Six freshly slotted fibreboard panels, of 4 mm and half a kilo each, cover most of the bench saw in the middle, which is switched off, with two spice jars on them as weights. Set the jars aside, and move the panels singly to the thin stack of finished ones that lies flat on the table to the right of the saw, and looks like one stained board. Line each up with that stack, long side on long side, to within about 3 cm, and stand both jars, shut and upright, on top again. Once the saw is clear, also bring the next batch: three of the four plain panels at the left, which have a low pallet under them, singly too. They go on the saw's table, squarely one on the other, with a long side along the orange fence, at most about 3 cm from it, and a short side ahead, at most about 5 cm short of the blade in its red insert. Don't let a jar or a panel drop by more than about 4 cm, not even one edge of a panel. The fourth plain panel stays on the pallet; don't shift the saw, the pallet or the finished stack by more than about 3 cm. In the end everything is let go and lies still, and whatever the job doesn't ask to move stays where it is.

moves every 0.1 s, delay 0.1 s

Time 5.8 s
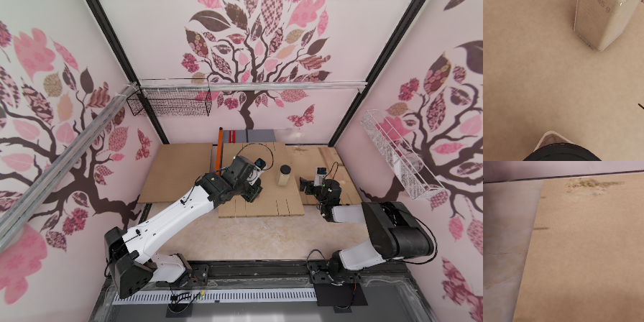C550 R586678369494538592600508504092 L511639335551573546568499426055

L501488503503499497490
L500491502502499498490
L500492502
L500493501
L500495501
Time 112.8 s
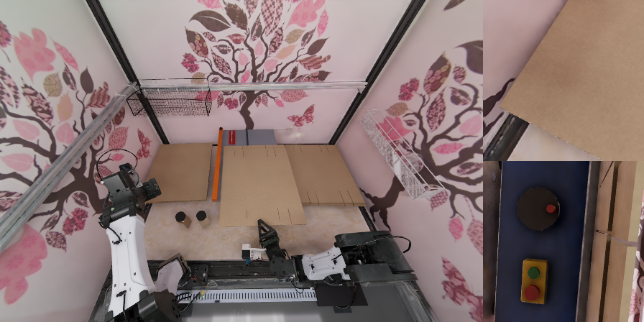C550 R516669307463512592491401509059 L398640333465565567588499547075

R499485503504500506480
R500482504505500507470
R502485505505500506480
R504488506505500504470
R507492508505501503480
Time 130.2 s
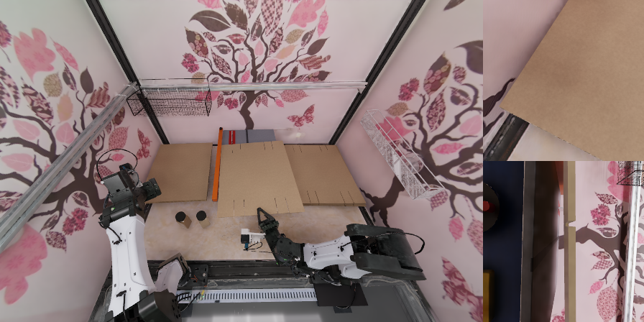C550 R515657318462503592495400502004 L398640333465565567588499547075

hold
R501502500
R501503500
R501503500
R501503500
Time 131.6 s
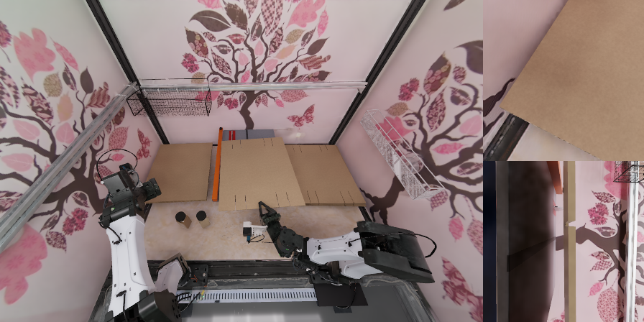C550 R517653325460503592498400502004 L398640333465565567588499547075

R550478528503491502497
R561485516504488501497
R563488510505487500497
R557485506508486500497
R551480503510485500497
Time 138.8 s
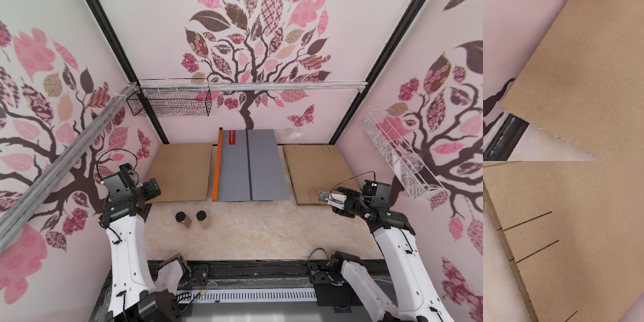C550 R593657330491574566528438573058 L398640333465565567588499547075

R439491484494520528500
R434489485494517527500
R426487484492512527500
R419484485490507528500
R415484484488503528500
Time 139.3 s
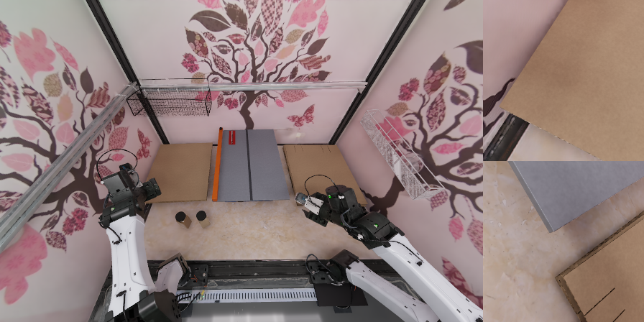C550 R557655319468576556547461579058 L398640333465565567588499547075

R411483484487500528500
R408481484489498528500
R405479485489497528500
R404480489492496526500
R402481493493495524500
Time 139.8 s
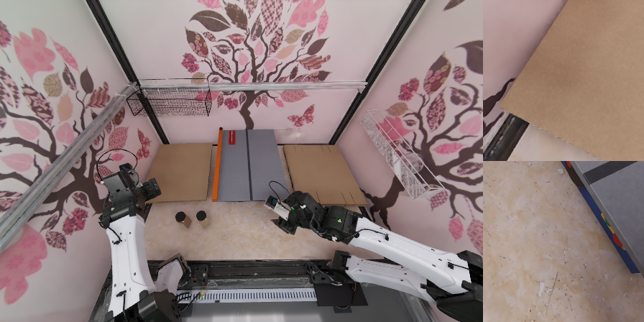C550 R527657311450578539547487587058 L398640333465565567588499547075

R403487498496495520508
R404491502498494516508
R405496507500494513510
R406499511501493510506
R410502513502494508509
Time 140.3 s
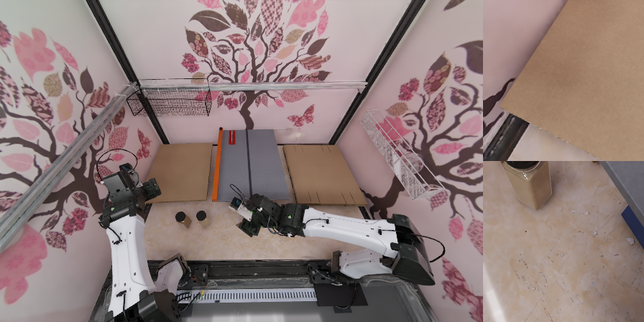C550 R493663310440575528541500591070 L398640333465565567588499547075

R413504512502493506507
R428501509502495506506
R442498507502495505500
R466494503502497505500
R481491501502497504500
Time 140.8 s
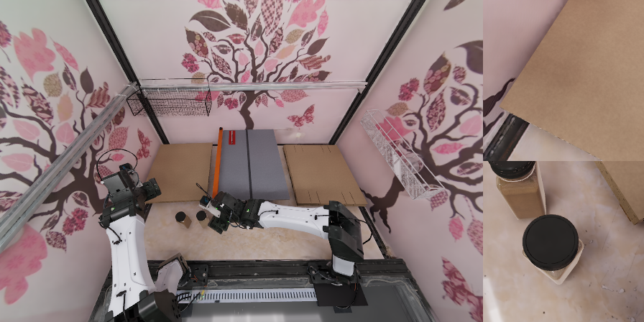C550 R465669315437574524537501593079 L398640333465565567588499547075

R491493498502498503500
R491493498502498503500
R491493498502498503500
R492493499502498503500
R492493499502498503500
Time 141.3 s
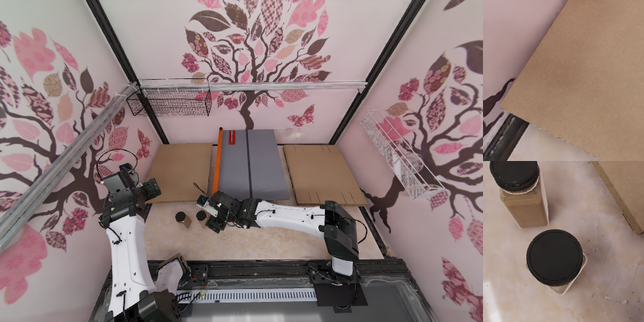C550 R463668315436573524536501593079 L398640333465565567588499547075

R493495500502499503500
R495497501
R497499501
hold
hold
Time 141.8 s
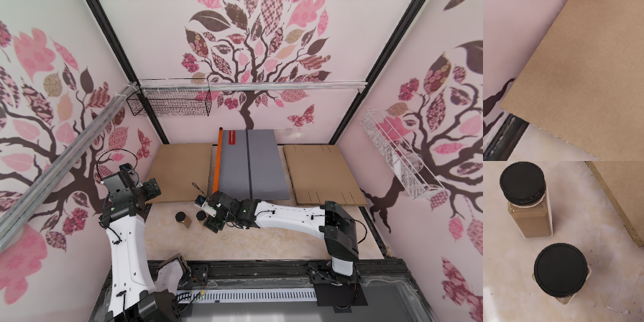C550 R461667314434571524535500594079 L398640333465565567588499547075

hold
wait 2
R492509502500500501500
R483519505501499503500
R476531507
R474539507500499500500
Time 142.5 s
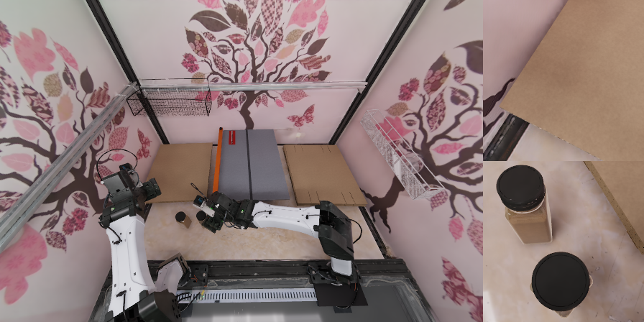C550 R458670316433570525535500594079 L398640333465565567588499547075

R474534507
R474526507500500500500
R484512505500500501460
R493503504500501501460
R500498502500501501470
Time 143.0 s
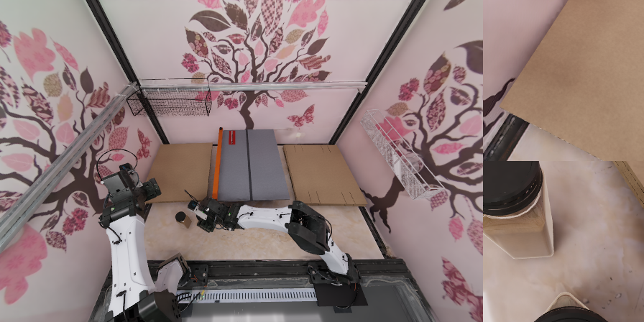C550 R450684318434572523534500594058 L398640333465565567588499547075

R501498502500501500476
R503500501500501499476
R505502500499501498476
R503487501499501499490
R500472501500501501490
R500473501
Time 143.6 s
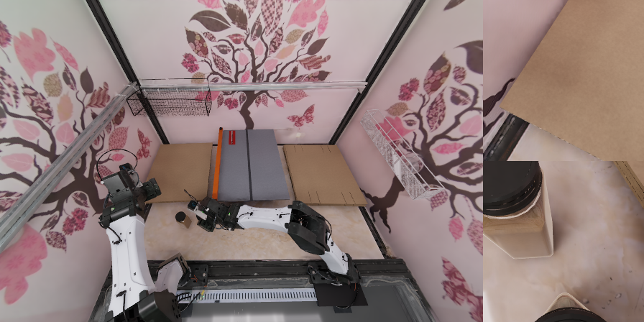C550 R450684318435573523534500594056 L398640333465565567588499547075

R499474502
R499477502501500503490
R498478502501500503490
R497476502501501504490
R496476503502501505490
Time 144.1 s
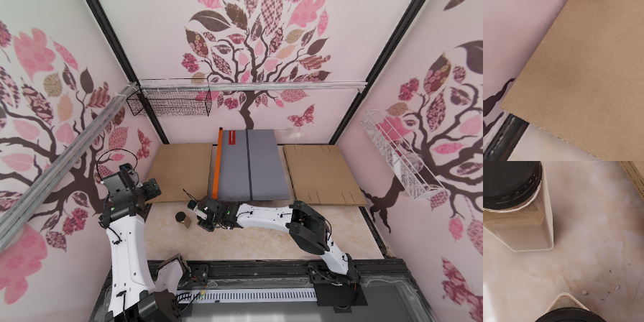C550 R450683317437575522534500594056 L398640333465565567588499547075

R497478503502501505490
R498480502501500504490
R498481502501500504490
R498483502501500504490
R498489501
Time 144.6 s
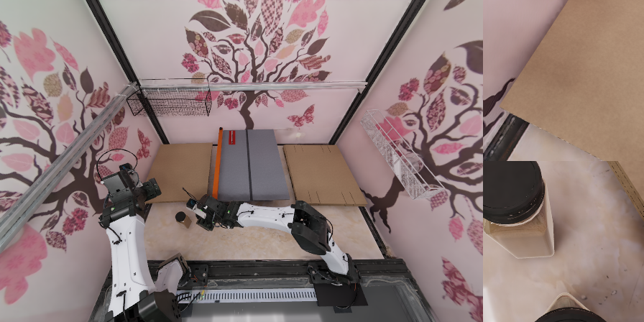C550 R450680317436573523534500594056 L398640333465565567588499547075

R499496500
hold
R499503500
R499503501
R499503500
R499503500
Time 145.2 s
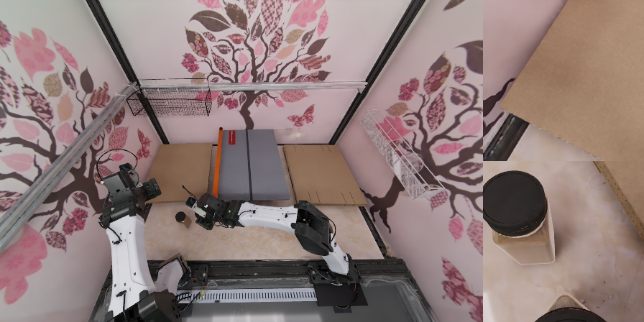C550 R450677318434572523534500594056 L398640333465565567588499547075

R500503500
R500504501
R500504500
R500504500
R510500500500502500490
R521496502501504502490
R547492500501506501490
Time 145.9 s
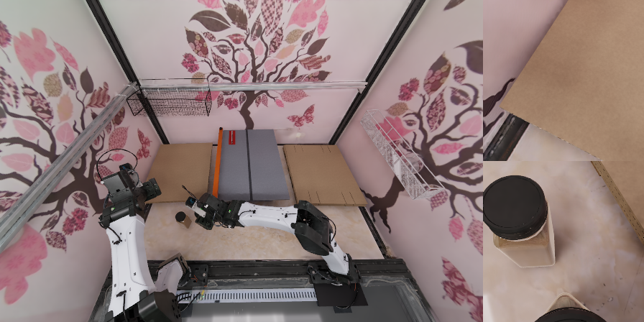C550 R450677317433571523534501594056 L398640333465565567588499547075

R567485499500507501490
R582478502501509501490
R587476504501511502490
R590482503501512500490
R592491501499512498490
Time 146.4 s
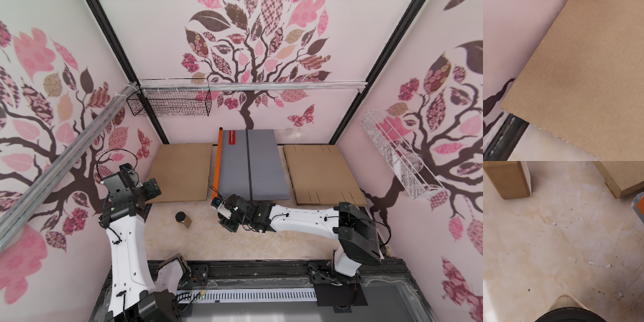C550 R482670315436571529542501591056 L398640333465565567588499547075

R593499501498515496490
R596505501497517494490
R598510501497521493490
R600514502496523492490
R599517502495526492490
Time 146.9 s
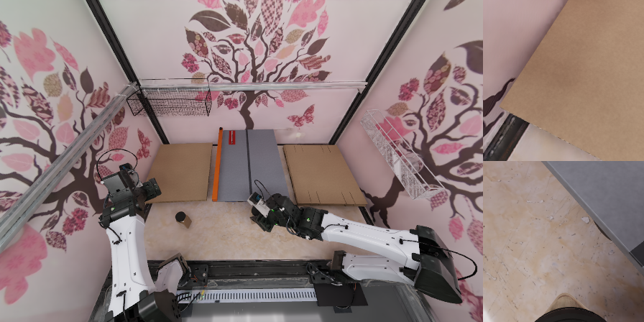C550 R514664316441569541558501581056 L398640333465565567588499547075

R599520502494527491490
R594521501494526492490
R590521500494525493490
R581517511496523495490
R572512521498521497490
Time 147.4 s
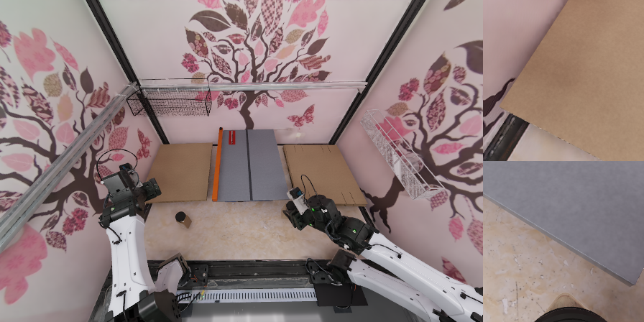C550 R550662321458567562584501555056 L398640333465565567588499547075

R562511538499519497490
R553510549499517498490
R542510563498515499490
R535505574500514500490
R529496583502513500490
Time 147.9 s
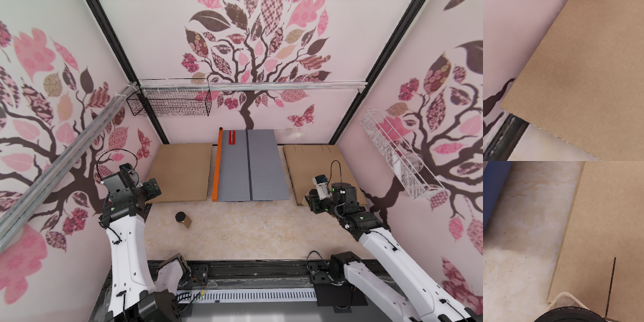C550 R579667341486571569598500520056 L398640333465565567588499547075

R529493586504514500490
R529490587505514500490
R531494586504515500490
R528505572502513500490
R524513559501511500490
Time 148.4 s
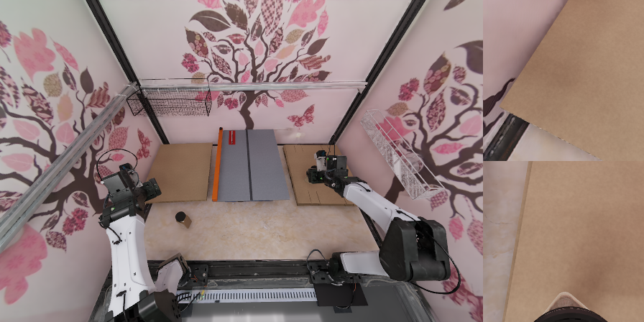C550 R588665372496570572600500506056 L398640333465565567588499547075

R514520532500507500490
R508523514499504500490
R505523502498502500490
R504524499497502500490
R504529492495502500490
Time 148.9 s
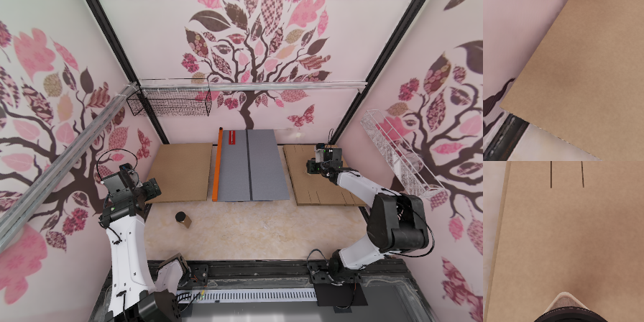C550 R591667384500567574600500500056 L398640333465565567588499547075

R504531487493502500490
R504528487493502500520
R504522491494502500520
R504517493495502500517
R504520491494502500500
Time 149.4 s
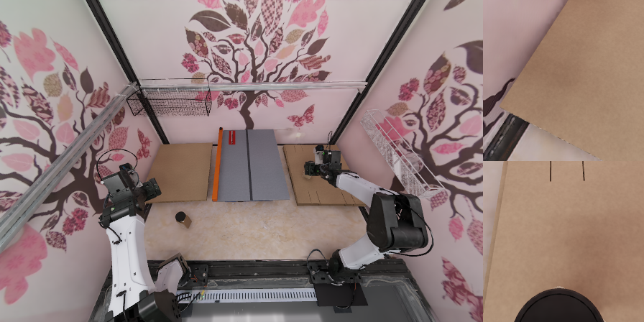C550 R591670383500567574600500500074 L398640333465565567588499547075

R504522490493502500500
R504522489492502500500
R504522489492502500500
R503521490493502500500
R502518491494501500500
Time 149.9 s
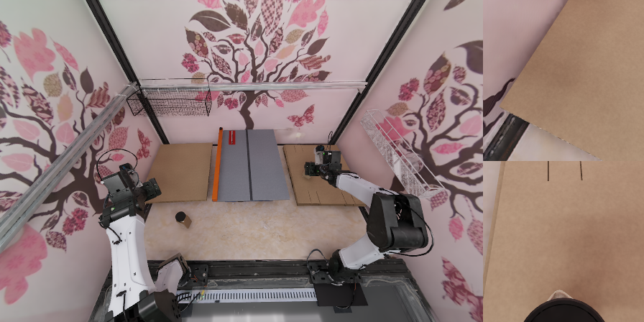C550 R592671383500568574600500499074 L398640333465565567588499547075

R501513494495500500500
R500507497
hold
hold
R500498502
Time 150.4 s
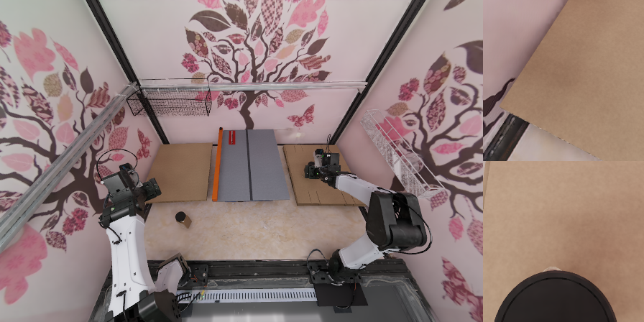C550 R592675380501572570600500498074 L398640333465565567588499547075

R500498502
R500498502
R499498502
R499497502
R499497502
R499497502
R499497502
R499489492498500500500
R499481482495500500500
R494464473497497501500
R490446468502495501500
R478448453506490501500
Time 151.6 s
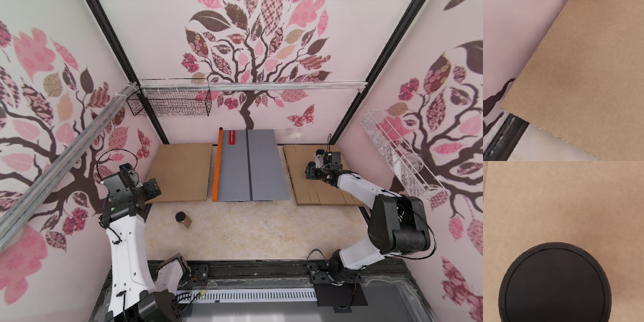C550 R592672376501575566600500498074 L398640333465565567588499547075

R466460439508486501500
R459482422505483501500
R456497413502482501500
R456499419502483501500
R455498425503483501500
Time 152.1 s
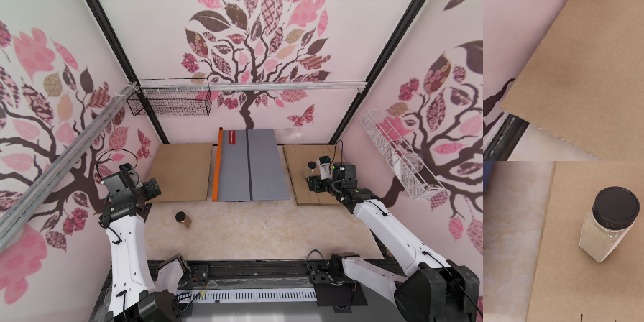C550 R579656348486566574598501517074 L398640333465565567588499547075

R447496437504481501500
R443498445504480502500
R432500455503476502500
R426502462503474502500
R420503466503471502500
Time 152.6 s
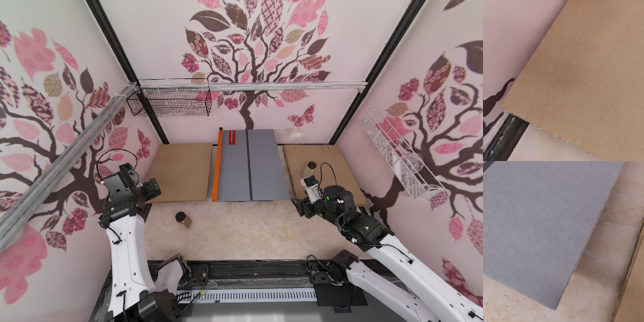C550 R553651327459558570586501550074 L398640333465565567588499547075

R416502470503470503500
R415500474503472504500
R413494476504474506500
R410488481505477508500
R408484485505479509500
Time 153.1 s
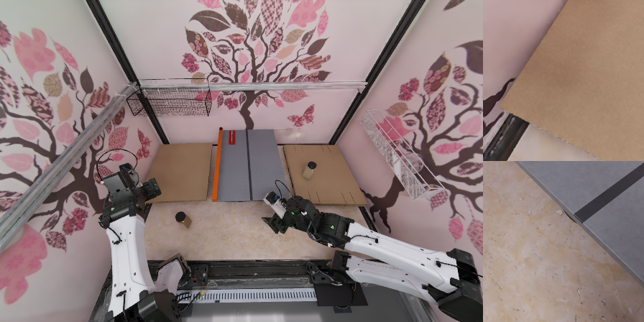C550 R520660314438564545559500581074 L398640333465565567588499547075

R408488492504483509500
R409493495503486507500
R411499497503489505500
R411501498502490504500
R412504498501491503500
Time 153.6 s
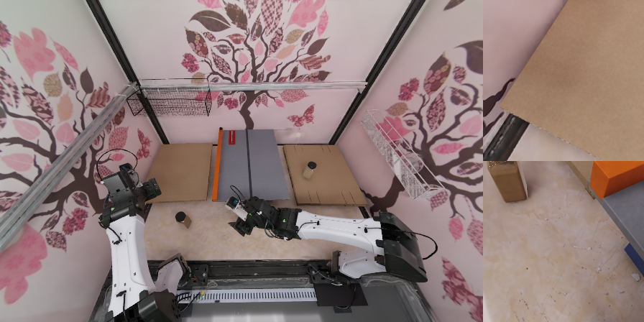C550 R485664312430564532542500591074 L398640333465565567588499547075

R414508498501491502500
R417508497500491502505
R420510496500491501505
R435506496500493501500
R449502495501495502500
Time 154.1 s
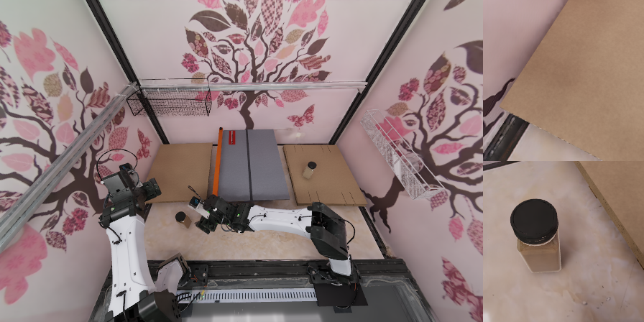C550 R449668315426562526534500594079 L398640333465565567588499547075

R473501493500496501500
R488500492500497500500
R497501491
R498501492
R497500492
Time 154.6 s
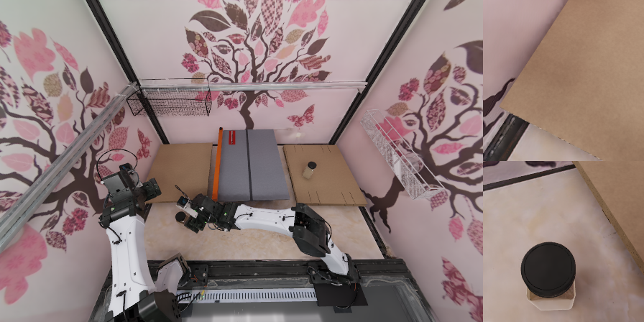C550 R440669316425561525532500595079 L398640333465565567588499547075

R497499492
R497499493
R497500495
R498500497
R499501500
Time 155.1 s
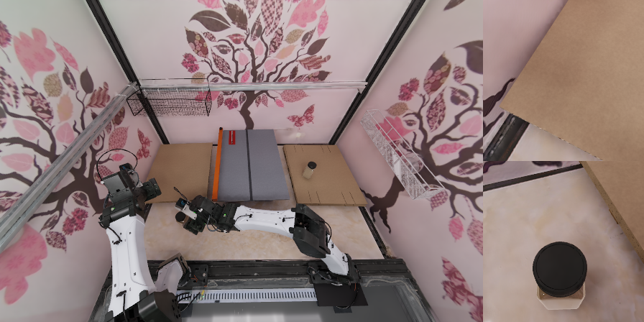C550 R439668314424561523530500595079 L398640333465565567588499547075

R500502501
R501503501
R501502500
hold
hold
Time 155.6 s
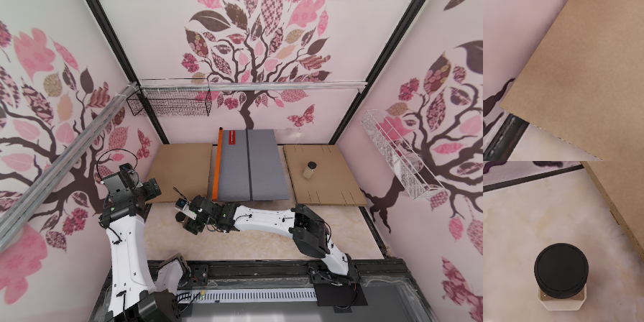C550 R439669314424561523530500596079 L398640333465565567588499547075

R493511502
R485520503500500501500
R477531506500500500500
R473536506500500499500
R471527507
R470517507
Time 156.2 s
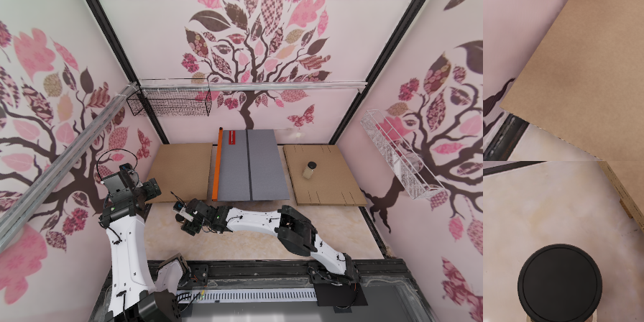C550 R432682316426563523530500596079 L398640333465565567588499547075

R480504505501500503460
R489496502501500503460
R498495500501500501470
R498494500501500501489
R500497500500500500489
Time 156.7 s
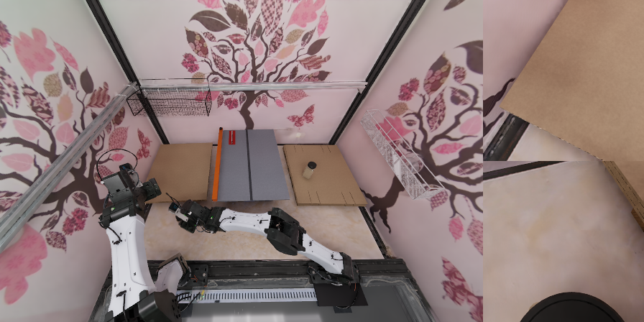C550 R427684317425562522529501596042 L398640333465565567588499547075

R502499499500500499489
R500484500
R498469501501501501490
R498470501
R496472502502500504490
R496477501502500505490
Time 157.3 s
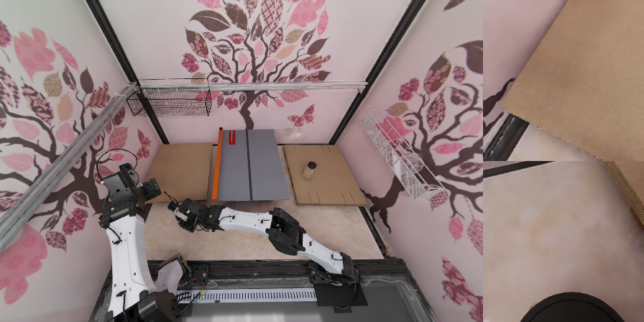C550 R427683317427565521529501596042 L398640333465565567588499547075

R495476502502500506490
R494475502502501506490
R494475502502501506490
R494475502502501506490
R494475502502500506490
R494477502502500506490
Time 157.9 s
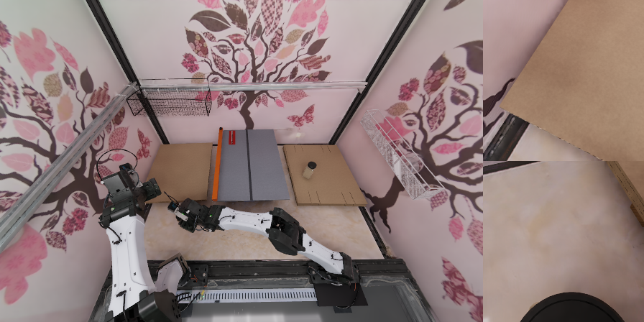C550 R428683317428565521529501596042 L398640333465565567588499547075

R495479501502500505490
R496482501501500505490
R498484501501500504490
R499486501501500503490
R499490500
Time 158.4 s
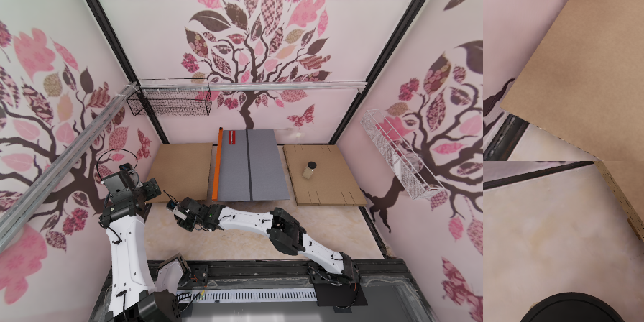C550 R426678317425562522529501596042 L398640333465565567588499547075

R500496500
R501502500
R501506500
R501506500
R501506500
R501506500
R501506500
R501506500
R501506500
R501506499
R510498501500502501490
R519492503501503504490
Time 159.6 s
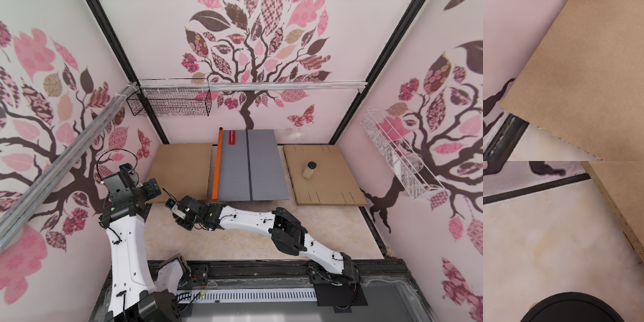C550 R426676317424560523529501596042 L398640333465565567588499547075

R543488503501506504490
R559476505502508506490
R572467506502509507490
R577464510503510509490
R582470513502511507490
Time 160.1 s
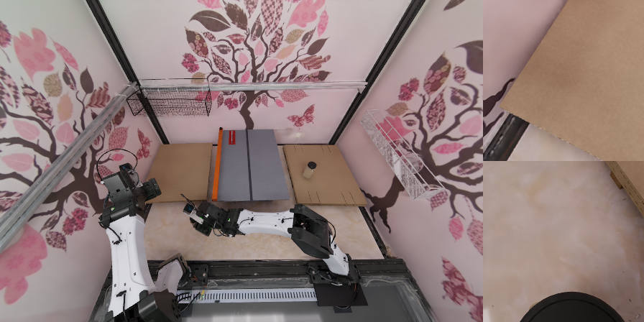C550 R449677313427564525532500595042 L398640333465565567588499547075

R585481512501511504490
R587491508500511501490
R589497505499510499490
R592500505498512498490
R593501506498514497490
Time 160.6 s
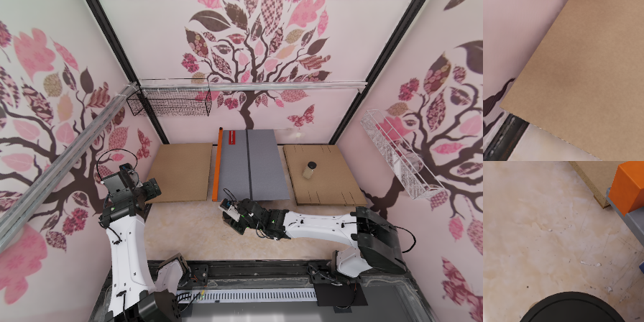C550 R485668314429562534543500590042 L398640333465565567588499547075

R595506506497518496490
R596512505497520494490
R598518506495524493490
R599522506495526492490
R597523505494527492490
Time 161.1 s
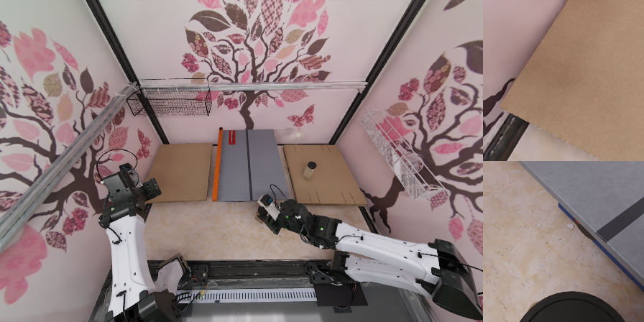C550 R521663316437559550562500579042 L398640333465565567588499547075

R594524503493527492490
R588522506494526494490
R582520509495525496490
R575515523497524497490
R567508535500523499490
